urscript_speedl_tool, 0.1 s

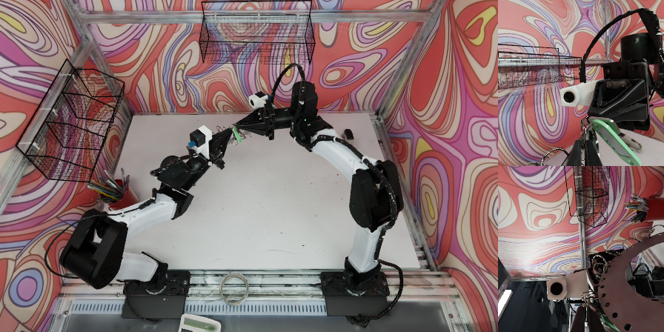R -33 579 534, -99 1 -17, 2 100 -6, 2. L -72 599 519, 67 -30 67, 72 7 -69, 2. Camera 937, -2 83 56, 100 2 0

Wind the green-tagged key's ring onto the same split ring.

speedl(in_tool([0.001, 0.008, 0.001, 0.00, 0.00, 0.00]), a=5) # right
rq_move(255) # right
speedl(in_tool([-0.005, -0.006, -0.004, 0.00, -0.02, -0.03]), a=5) # left
rq_move(255) # left
